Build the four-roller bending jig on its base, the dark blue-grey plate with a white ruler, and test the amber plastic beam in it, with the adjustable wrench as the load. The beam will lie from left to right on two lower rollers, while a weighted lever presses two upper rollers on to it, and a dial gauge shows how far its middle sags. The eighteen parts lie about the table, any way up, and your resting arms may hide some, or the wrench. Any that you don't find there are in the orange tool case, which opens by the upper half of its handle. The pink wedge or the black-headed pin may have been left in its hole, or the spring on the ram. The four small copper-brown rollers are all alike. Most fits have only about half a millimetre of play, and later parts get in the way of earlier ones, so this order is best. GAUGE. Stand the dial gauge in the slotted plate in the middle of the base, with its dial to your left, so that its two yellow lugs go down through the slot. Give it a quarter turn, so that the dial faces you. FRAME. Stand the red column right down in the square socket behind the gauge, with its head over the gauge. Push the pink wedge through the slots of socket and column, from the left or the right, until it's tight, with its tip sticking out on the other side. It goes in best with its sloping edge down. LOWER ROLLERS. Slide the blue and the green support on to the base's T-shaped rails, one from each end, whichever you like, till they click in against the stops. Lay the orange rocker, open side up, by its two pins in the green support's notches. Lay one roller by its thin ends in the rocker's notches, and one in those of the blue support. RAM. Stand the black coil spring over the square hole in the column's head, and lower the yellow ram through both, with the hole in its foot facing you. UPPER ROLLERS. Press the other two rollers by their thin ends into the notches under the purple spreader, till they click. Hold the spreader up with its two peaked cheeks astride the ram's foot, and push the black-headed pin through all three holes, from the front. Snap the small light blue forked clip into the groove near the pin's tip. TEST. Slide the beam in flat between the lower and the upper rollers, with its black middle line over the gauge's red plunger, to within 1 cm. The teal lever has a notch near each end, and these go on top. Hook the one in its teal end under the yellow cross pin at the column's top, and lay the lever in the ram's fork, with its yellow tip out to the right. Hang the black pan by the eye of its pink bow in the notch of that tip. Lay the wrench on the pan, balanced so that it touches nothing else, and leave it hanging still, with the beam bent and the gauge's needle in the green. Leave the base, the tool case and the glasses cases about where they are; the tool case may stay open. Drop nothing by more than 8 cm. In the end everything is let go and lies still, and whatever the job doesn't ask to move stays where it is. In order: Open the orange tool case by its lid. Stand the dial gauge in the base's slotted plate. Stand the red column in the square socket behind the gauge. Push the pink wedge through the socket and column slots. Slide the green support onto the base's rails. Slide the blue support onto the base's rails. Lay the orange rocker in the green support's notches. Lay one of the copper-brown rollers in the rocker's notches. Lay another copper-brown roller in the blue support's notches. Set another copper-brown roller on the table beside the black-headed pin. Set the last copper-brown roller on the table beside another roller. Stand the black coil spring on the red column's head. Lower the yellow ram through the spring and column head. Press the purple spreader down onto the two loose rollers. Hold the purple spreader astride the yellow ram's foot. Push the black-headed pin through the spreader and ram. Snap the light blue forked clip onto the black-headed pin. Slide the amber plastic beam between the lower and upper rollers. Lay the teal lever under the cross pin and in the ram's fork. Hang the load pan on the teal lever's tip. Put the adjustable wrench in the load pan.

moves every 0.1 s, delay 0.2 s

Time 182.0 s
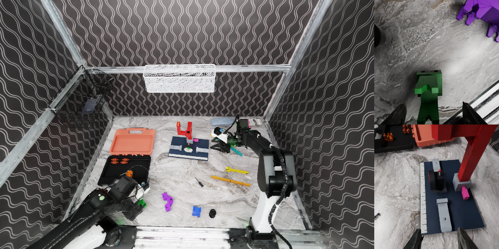C548 R529686376418552522525498597042 L438703304520596520575498433067

R539482480504510493500 L497504506502499503500
R538485477503510493500 L498502506502499503500
R542485470502510493500 L497501506502499503500
R537488477502509494500 L497501506502499503500
